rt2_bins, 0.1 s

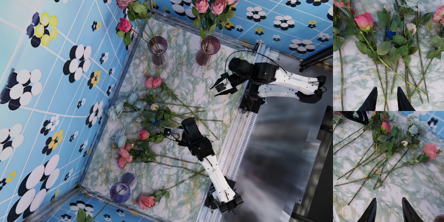R 242 -193 235, 49 58 -65, 77 -64 1, 35. L 338 58 191, 45 -2 -89, 12 -99 8, 28. Camera 405 40 1210, 2 -6 -100, -93 -36 0

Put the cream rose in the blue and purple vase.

0 128 128 128 128 128 128 157 126 118 123 126 136 126 181
